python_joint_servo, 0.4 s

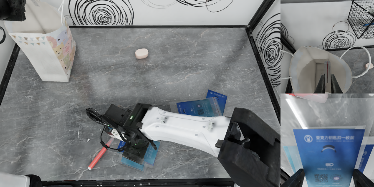R joints 61 111 72 -53 -1 -8, 161 -6 33, -2 -1 -100, 93 -36 -2, 79. L joints 4 92 97 -34 8 4, 478 325 363, 88 -7 -47, -7 -100 1, 10. Camera 3 1 721, 47 -1 -88, 0 -100 1
right.servo_j([1.065, 1.931, 1.261, -0.919, -0.016, -0.143])
right.gripper.move(0.079)
left.servo_j([0.071, 1.602, 1.689, -0.586, 0.145, 0.074])
left.gripper.move(0.010)

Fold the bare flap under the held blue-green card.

right.servo_j([1.071, 1.939, 1.257, -0.917, -0.025, -0.144])
right.gripper.move(0.065)
left.servo_j([0.062, 1.724, 1.774, -0.585, 0.063, 0.041])
left.gripper.move(0.000)
